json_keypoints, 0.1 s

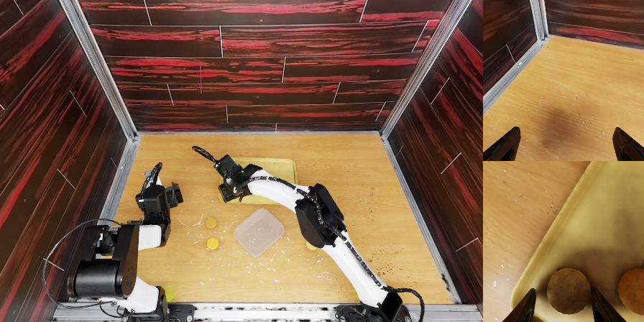R 420 110 22, 38 22 -90, 50 -87 0, 55. L 383 356 100, 86 29 -41, 32 -95 1, 89. Camera -116 57 885, 62 1 -78, 1 -100 -1
{"right": {"points": [374.4, 83.0, 129.7, 401.7, 142.2, 22.3, 439.2, 77.7, 22.2]}, "left": {"points": [279.6, 320.9, 149.3, 400.7, 304.3, 100.0, 365.4, 407.6, 99.3]}}

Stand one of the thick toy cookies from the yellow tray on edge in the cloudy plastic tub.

{"right": {"points": [379.9, 80.2, 127.0, 408.2, 139.6, 19.8, 445.9, 74.4, 20.1]}}
